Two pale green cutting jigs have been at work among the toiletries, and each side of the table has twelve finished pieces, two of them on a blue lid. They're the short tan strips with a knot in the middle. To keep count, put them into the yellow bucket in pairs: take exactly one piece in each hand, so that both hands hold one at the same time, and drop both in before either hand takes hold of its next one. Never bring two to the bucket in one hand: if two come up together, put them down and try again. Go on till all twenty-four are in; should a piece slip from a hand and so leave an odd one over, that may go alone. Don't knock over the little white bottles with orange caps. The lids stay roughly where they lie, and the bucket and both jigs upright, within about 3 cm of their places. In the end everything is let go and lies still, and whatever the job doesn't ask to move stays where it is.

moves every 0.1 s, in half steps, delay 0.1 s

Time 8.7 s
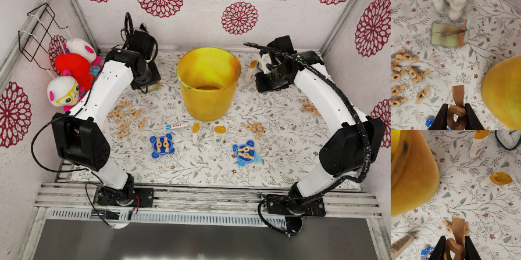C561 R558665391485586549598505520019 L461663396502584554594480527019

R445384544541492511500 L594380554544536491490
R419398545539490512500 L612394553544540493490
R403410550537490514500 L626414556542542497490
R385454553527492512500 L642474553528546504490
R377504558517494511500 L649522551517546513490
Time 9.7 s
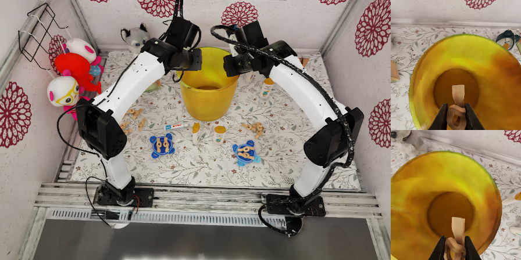C561 R527657400469574560593509537022 L499656404525573563597483481021

R478516527502506504519 L525528520504510502521
R482512525504506504513 L519526521502508502516
R483510523504506504500 L519526519502506500500
R483510521504506504500 L517528517
R485510521502506502500 L517528517
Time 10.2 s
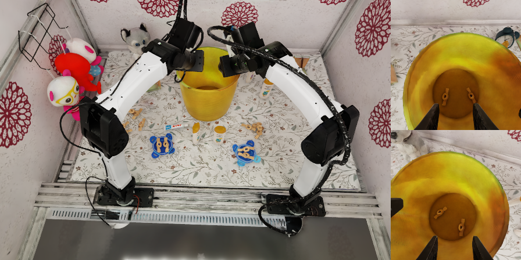C561 R526657400469574560593509536037 L500656405526573563596483479039

R485512521 L515528517
R489510517 L515528517
R495506512 L513528513
R498498506 L509520509
R498498504 L504506506
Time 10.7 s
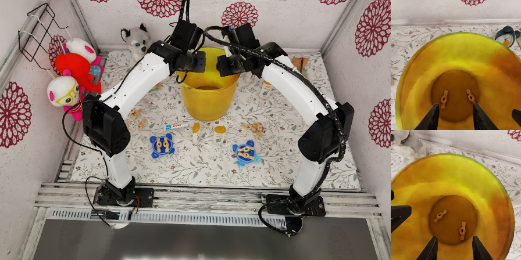C561 R524659403470573561594509534037 L502660407527573563596484477039

L502496502
L500494500
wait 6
R521480509506500500500 L486480499504500502500
R539460522510502499500 L472460498508500501500
R587444541512506495500 L439432494512500503500
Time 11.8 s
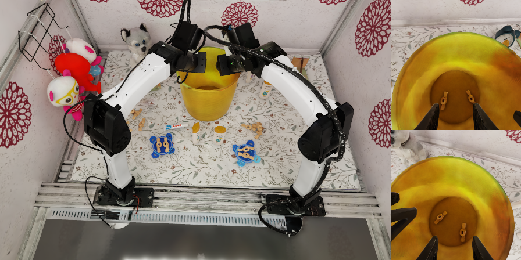C561 R525656405470572563594509534037 L502660407528572563596485476039

R630434554512510493500 L411406490516500505500
R666470552499512490500 L379410484512498507500
R673510537487512487500 L366430476507498510500
R664554520475508488500 L372484466491500515500
R655578508469506488500 L377534458477502517500
